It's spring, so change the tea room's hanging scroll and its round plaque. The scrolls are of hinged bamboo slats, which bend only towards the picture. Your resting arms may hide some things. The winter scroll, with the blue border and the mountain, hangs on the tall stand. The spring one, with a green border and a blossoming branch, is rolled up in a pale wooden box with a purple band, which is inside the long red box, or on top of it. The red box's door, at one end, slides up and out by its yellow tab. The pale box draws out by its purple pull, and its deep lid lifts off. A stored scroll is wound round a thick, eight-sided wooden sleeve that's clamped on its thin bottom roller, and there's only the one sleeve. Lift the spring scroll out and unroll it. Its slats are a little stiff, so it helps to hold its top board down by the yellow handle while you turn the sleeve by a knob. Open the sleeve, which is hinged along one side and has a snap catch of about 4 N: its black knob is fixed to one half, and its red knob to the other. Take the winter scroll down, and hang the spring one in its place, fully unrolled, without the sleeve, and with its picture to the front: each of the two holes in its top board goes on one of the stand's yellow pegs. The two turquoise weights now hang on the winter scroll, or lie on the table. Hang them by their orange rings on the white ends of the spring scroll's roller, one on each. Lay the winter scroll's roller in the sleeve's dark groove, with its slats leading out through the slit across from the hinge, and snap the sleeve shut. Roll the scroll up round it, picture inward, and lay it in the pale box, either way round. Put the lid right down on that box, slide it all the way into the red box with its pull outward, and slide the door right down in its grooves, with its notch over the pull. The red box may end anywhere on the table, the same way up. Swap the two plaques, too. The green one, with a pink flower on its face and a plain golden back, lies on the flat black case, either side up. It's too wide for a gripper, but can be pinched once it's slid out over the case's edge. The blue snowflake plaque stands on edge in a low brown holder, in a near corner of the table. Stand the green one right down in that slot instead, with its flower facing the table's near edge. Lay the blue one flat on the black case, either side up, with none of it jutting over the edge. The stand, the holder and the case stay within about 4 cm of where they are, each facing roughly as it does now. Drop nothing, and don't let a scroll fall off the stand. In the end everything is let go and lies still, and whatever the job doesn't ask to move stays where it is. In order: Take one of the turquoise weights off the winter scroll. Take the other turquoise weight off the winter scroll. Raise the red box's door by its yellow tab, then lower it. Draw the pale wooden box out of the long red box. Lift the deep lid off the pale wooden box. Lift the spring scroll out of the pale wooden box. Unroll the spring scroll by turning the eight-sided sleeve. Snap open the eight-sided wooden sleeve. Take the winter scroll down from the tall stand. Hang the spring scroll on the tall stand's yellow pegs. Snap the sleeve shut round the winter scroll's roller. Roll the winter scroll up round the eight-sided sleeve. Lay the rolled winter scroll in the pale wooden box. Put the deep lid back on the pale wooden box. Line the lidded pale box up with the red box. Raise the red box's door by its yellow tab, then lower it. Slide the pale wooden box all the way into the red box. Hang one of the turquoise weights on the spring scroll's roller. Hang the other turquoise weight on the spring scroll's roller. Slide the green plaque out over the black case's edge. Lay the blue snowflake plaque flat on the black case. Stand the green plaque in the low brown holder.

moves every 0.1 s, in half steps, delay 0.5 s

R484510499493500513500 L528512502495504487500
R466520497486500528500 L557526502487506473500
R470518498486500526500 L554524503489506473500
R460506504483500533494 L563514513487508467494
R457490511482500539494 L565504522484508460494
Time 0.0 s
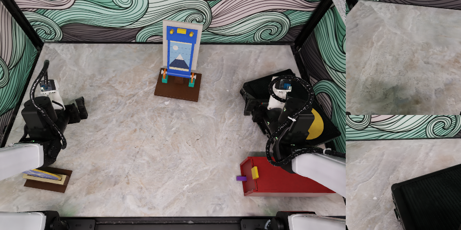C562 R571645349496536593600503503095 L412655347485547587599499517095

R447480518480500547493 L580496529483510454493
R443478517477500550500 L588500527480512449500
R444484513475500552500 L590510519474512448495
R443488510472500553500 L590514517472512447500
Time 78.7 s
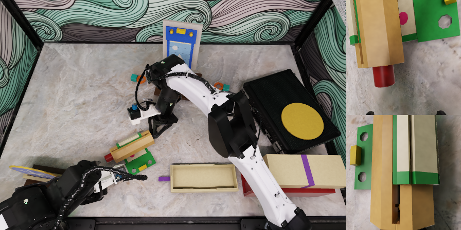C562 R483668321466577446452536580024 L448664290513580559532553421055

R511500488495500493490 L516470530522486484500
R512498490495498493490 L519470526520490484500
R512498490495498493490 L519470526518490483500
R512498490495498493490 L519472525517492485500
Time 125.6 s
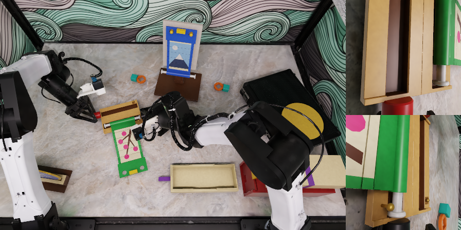C562 R473668340425552541477421556038 L433671337561573467528442423038

R502506498 L495498505505502503500
L497498505506502501500
L499496506
L499496506
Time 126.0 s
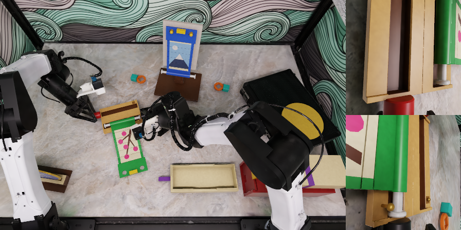C562 R473669340425552541478422559038 L432671337559573467528443423038

L501494504
L502496502
hold
hold
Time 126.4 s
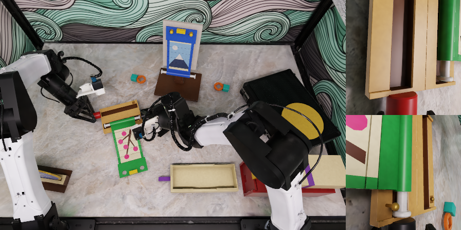C562 R473670340426553541478423559038 L432671337558574468528444422038

hold
hold
hold
R521482488 L485478505
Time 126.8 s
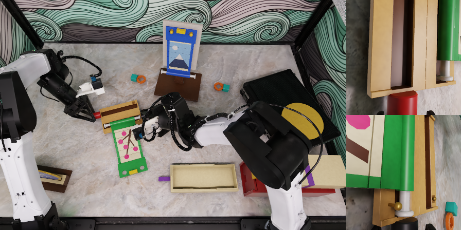C562 R473670340426553541477423560038 L432671338558575469528445421038

R544468475 L469456510502500500500
R547464471 L468454508
R558436469499506504500 L472448498507500504500
R564420468498510508500 L481442492513502505500
R580412460489522514500 L513430466516506513500
R586406459484534519500 L541426439514508519500
R575422465479536520500 L554442426510506522495
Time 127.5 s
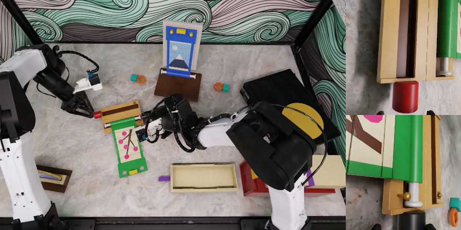C562 R479670337427555540477425562038 L428666342558577474529450418038

R565440473480536518500 L561456435507506524495
R557456479480536518500 L552472448505502524500
R554466485478536518500 L545484450503498523500
R550464488480536518500 L548488447503496525500
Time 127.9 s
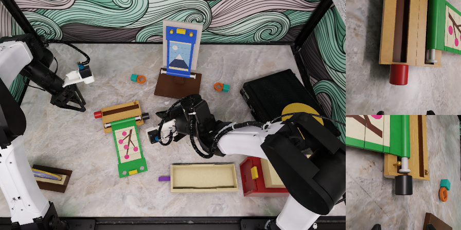C562 R490658332428553544486426565038 L427654338554582480530459413038

R542462495484536519500 L547488451503496525500
R540464496484536519500 L551498451505496526500
R537466500483536521500 L553510452507496526500
R535468501483534521500 L551520453505496526500
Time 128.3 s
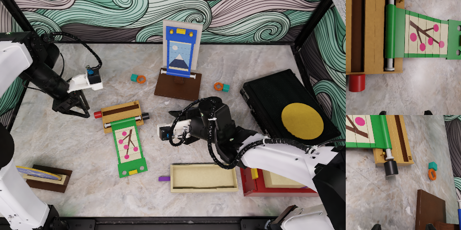C562 R499650327430551550503432573038 L438644327544588483528469409034

R532470503485536521500 L552530458507494526495
R532470503485536521500 L549540461509492524495
R530472502485536521500 L549548459509492524500
R528470504485534521500 L547550459511492525500
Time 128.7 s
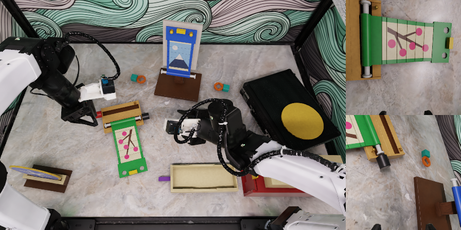C562 R504644326434549557520439577038 L447641318533593486528477407034

R525470505487534522500 L549552461514492523500
R523470505487534522500 L547554459514492521500
R518472504492528517500 L531542478511490517500
R513468505492526517500 L531540478513488515500
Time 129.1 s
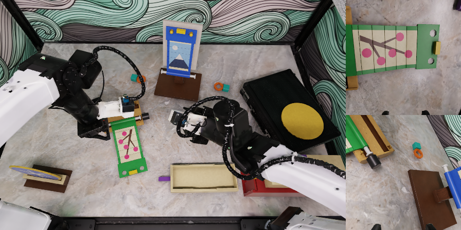C562 R507640327438547562537448577038 L456644308522597488526483405030

R513464507494526519500 L535542471513488515500
R512456511493530523500 L543550452512492519500
R508450512498526520500 L534542462511492515500
R505440515499530526495 L519528490510488510500
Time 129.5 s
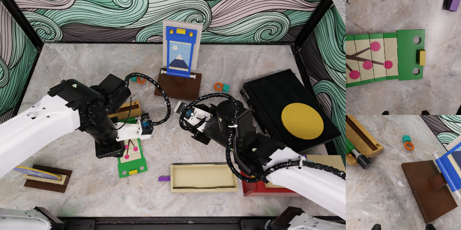C562 R510639328443548567552458574038 L464650298511599492524489404030

R509436516495536532495 L505520507507486506500
R510432519494542538500 L500516510505488505500
R512428521493546542500 L501516506503492505500
R514428521495546544500 L499516506503494505500
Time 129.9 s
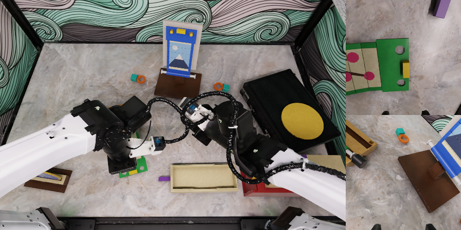C562 R512639328447550569561465571038 L469654291505600496523495403030

R516430520494548546500 L499516506503494505500
R516432520496548546500 L499516504
R516430520498548549500 L498514502
R516430520500546549500 L500512500
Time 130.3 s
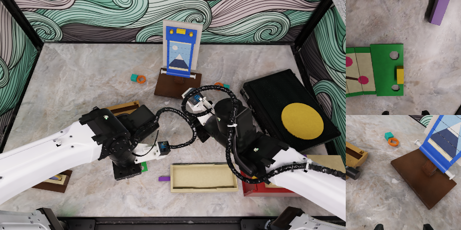C562 R513634330453548575577479561034 L471655290503600499527498404030

R519432518500546549500 L500506498
R519434518502546549500
R519434518501544551495
R519434518503544552495
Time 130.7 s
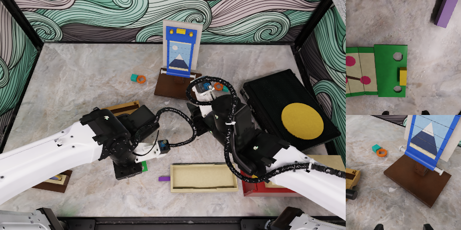C562 R514630332460545580588496547034 L471656291503600500529499404030

R517434518503544552500
R515436517505542552500
R514440519505540552500
R516444520507540553500
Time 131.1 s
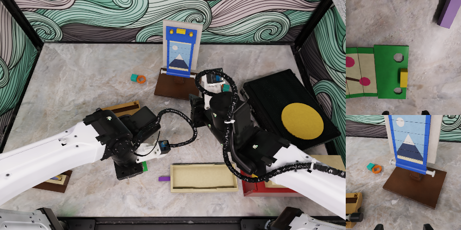C562 R516624335469540586595519526032 L471657291502600500530499405030

R514442519509540555500
R512440521511540555500
R510438520512538558500
R510438522514538558500
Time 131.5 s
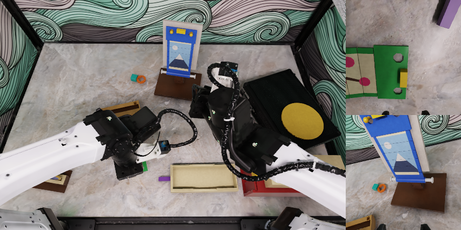C562 R517618338476535591591540508030 L471657291502600500530499404030

R507440524514538558500
R502442527514538558500
R501442527514538558500
R496446530516538559500
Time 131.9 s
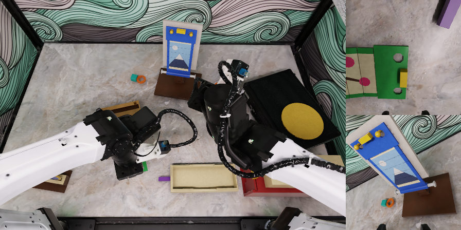C562 R518615341485531594580560493030 L471657291502600500530499404030

R493450531517538557500
R486456538517538557500
R479458541517538557500
R470462545517536557500
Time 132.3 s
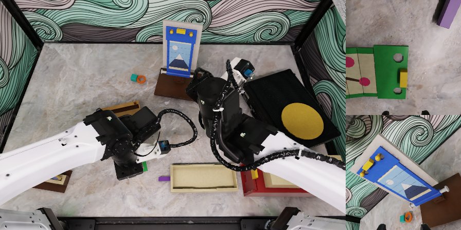C562 R518611345493526596561577484030 L471657291502600500530499404029

R469468542518532551500
R474472535516528542500
R480476528515524536500
R483472521514520530500
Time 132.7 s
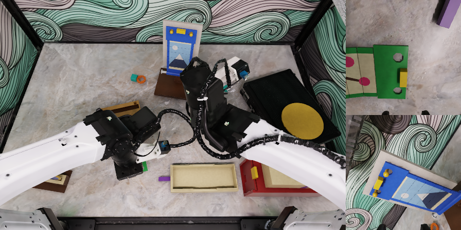C562 R514609352502522598538590479030 L471657291501600500530499404029

R485474515513516525500
R488476510512514521500
R490476508511514517500
R491478506509512514500
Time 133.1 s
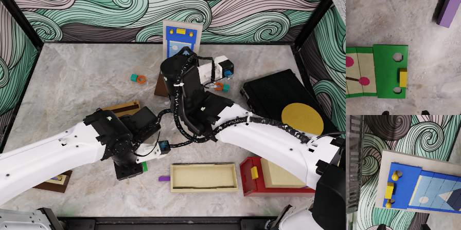C562 R508609360510519598516597479030 L471657291501600500530499404029

R491478506510512512500
R491480504508512512500
R491480504508512512500
R496480499507510508500
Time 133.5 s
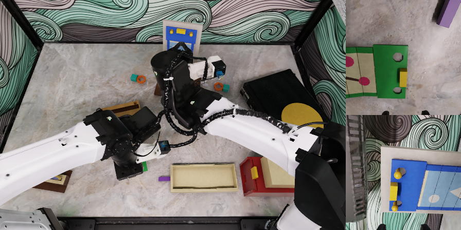C562 R505609363512517598506598482030 L471657291501600500530499404029

R501482494505508503500
R504484493504506501500
R502484492504506501500
R502484492504506501500
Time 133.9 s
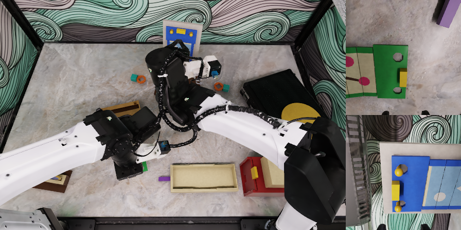C562 R503608365514516598500599484030 L471657291501600500530499404029

R502486492504506501500
R501486494504506501500
R503488496
R502490498
R502496500
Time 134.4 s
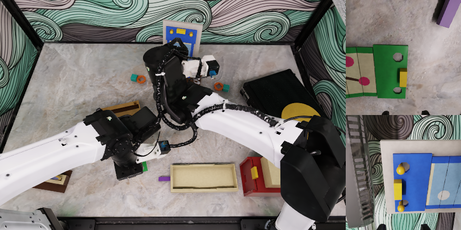C562 R503608365515516598499599484030 L471657291501600500530499404029

hold
hold
hold
R501504523
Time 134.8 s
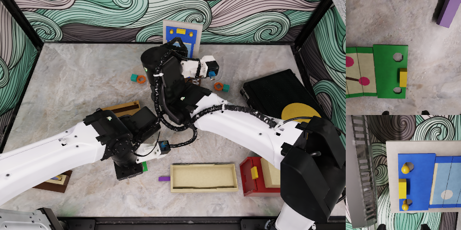C562 R503606364518514597498599486030 L471657291501600500530499404029

R503506546
R505512562502498498500
R509518565
R508516551
R502508539501494496500
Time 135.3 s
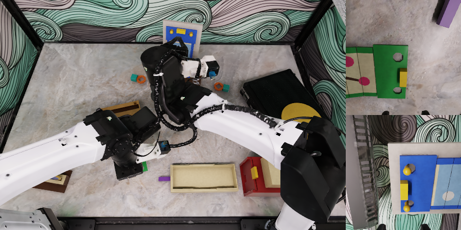C562 R503606365518514597498599486030 L471657291501600500530499404029

R499500535502494498500
R497500526
R501506527
R501508525
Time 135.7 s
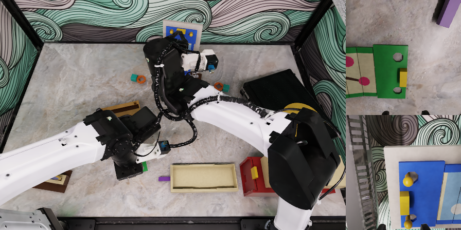C562 R505608373520513597497599487030 L471657291501600500530499404029

R501508523
R503506517
R501506513
R500504510
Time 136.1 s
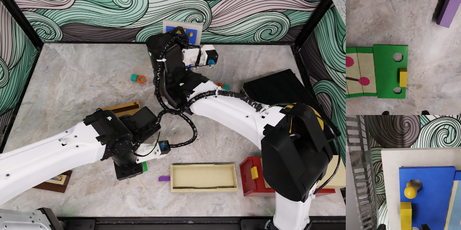C562 R505608377519512597497599489030 L471657291501600500530499404029

R498504508
R500504508
R500506508
R500506508498498498470
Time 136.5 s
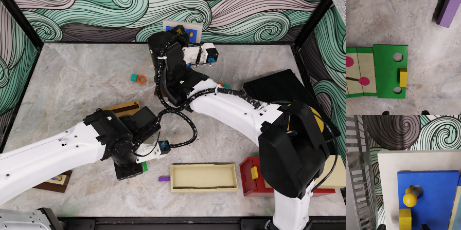C562 R505608378519512597497599489030 L471657291501600500530499404029

R501504506498498498470
R498502502498498498489
R498500500500500500491
R500500500500500500491
R500498500500500500491
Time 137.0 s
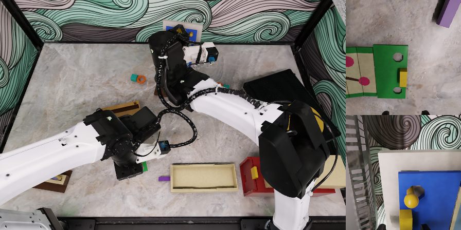C562 R505608379518512598498599488011 L471657291501600500530499404029

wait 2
R498496498
R497492493
R498488489
R497486487
R499486487
R502486490
R502486490
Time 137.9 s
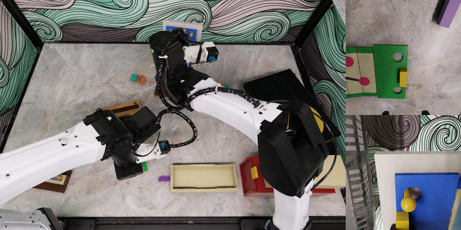C562 R505608379518512598498599488009 L471657291501600500530499404029

R502486490
R502486490
R502486490
R502486490
R502486490
R502486492
R502488492
R503488495
R505490497
R504492499
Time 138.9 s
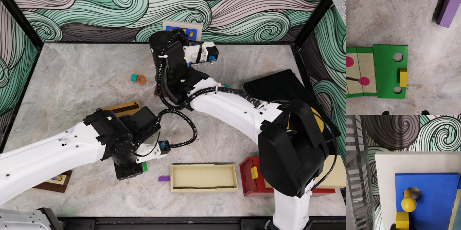C562 R505608379518513598499599487009 L471657291501600500530499404029

R504496501
hold
hold
hold
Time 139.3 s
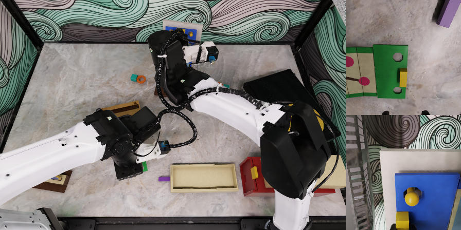C562 R505607378518513598499599487009 L471657291501600500530499404029

R502502500500504502491
R504506499497506504491
R504506499498506502491
R500504498
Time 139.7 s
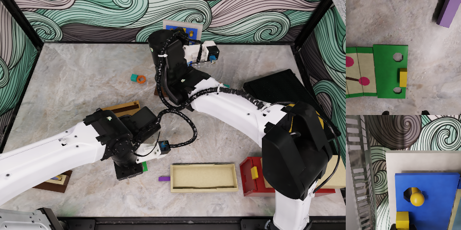C562 R505607378518513598499599487009 L471657291501600500530499404029

R497502495
R494500489
R493500484
R494500480
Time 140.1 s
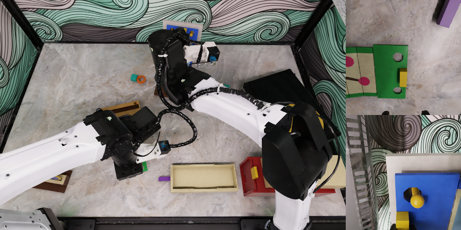C562 R506607378520513597497599488009 L471657291501600500530499404029

R496500479
R498500479
R501500484
R502502490
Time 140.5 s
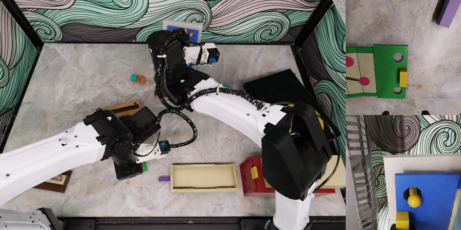C562 R505607377521513597496599488009 L471657291501600500530499404029

R503508495
R501512496
R501514496
R501514496
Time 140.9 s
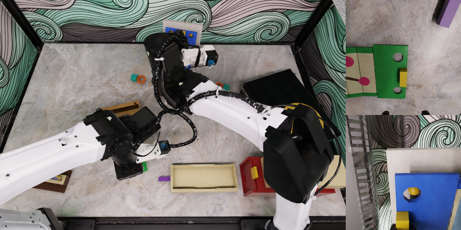C562 R504606374521512597496599488009 L471657291501600500530499404029

R501512496
R500508498
hold
hold
hold
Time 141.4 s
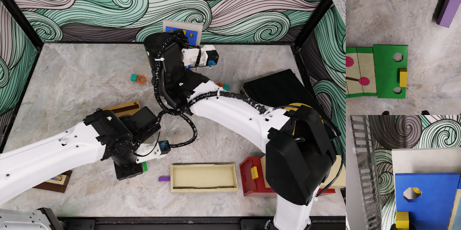C562 R505606374521513597496599488009 L471657291501600500530499404029

hold
R494502470496496497491 L498522500500502500500
R492504441493494492491 L494546501500506500500
R492502443493494492491 L496546501
